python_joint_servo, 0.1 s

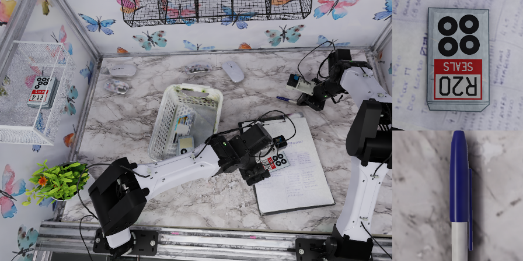R joints -5 141 113 -56 -25 -73, 496 -273 14, 14 43 -89, 94 -35 -2, 7. L joints -58 111 81 -31 5 9, 240 -99 94, 18 -45 -87, -93 -37 0, 85. Camera 0 -5 854, 41 12 -90, 5 -99 -11
right.servo_j([-0.084, 2.459, 1.975, -0.974, -0.439, -1.276])
right.gripper.move(0.007)
left.servo_j([-1.013, 1.934, 1.406, -0.540, 0.088, 0.152])
left.gripper.move(0.085)

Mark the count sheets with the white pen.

right.servo_j([-0.109, 2.296, 1.844, -0.900, -0.624, -1.277])
right.gripper.move(0.000)
left.gripper.move(0.086)
